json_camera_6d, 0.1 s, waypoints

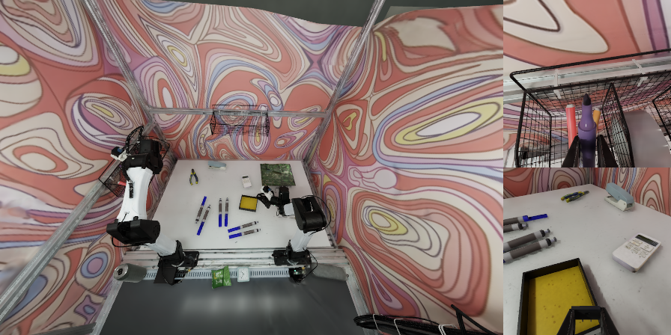R 48 192 945, -85 -14 51, 47 -64 60, 24. L -574 13 668, -92 16 37, 14 -73 67, 14. Camera 921, 3 -66 -75
{"right": {"position": [0.048, 0.192, 0.945], "rotation": [-0.246, -0.754, -0.609, 0.472, -0.642, 0.605], "gripper": 0.024}, "left": {"position": [-0.574, 0.013, 0.668], "rotation": [-0.377, -0.665, -0.645, 0.142, -0.730, 0.669], "gripper": 0.014}}

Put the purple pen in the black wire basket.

{"right": {"position": [0.048, 0.191, 0.945], "rotation": [-0.240, -0.755, -0.610, 0.466, -0.641, 0.610], "gripper": 0.000}, "left": {"position": [-0.599, 0.047, 0.691], "rotation": [-0.496, -0.573, -0.652, -0.006, -0.749, 0.662], "gripper": 0.000}}
